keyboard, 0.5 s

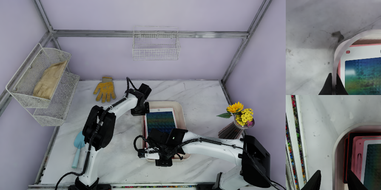R 85 804 256, -19 98 1, -2 -1 100, 41. L 3 827 537, 13 96 24, 99 -14 2, 4. Camera 895, 1 77 63, 100 -1 0

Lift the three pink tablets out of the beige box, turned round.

R> d49 r8 w44 i6 z35 L> x4
